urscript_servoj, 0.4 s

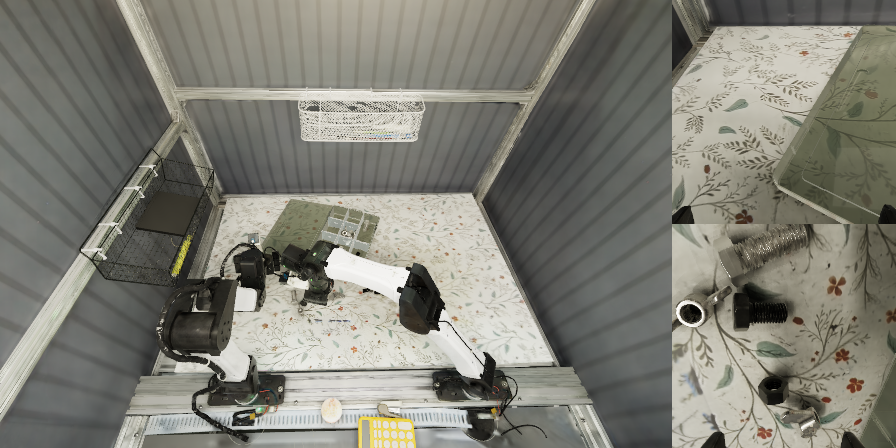R joints 61 137 126 -73 7 -18, 252 114 76, 14 3 -99, 97 -19 13, 58. L joints -2 93 25 43 -13 0, 399 326 81, 89 19 -42, 16 -98 -9, 94. Camera -129 71 877, 63 -1 -77, -2 -100 0
servoj([1.0642, 2.3993, 2.2025, -1.2773, 0.1191, -0.3164]) # right
rq_move(98) # right
servoj([-0.0391, 1.6224, 0.4357, 0.7554, -0.2242, -0.0045]) # left
rq_move(0) # left

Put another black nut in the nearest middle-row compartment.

servoj([1.0677, 2.4248, 2.1880, -1.3067, 0.1256, -0.3040]) # right
rq_move(96) # right
